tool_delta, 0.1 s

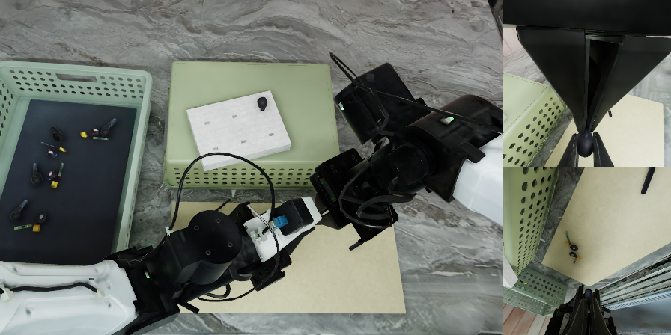R 123 574 209, -38 93 -2, 51 20 -84, 4. L 102 593 202, 83 32 46, 45 10 -89, 14. Camera 712, 5 90 44, 100 -6 0

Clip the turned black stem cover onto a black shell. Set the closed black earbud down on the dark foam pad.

R500500500500500500497 L506499499500502500486
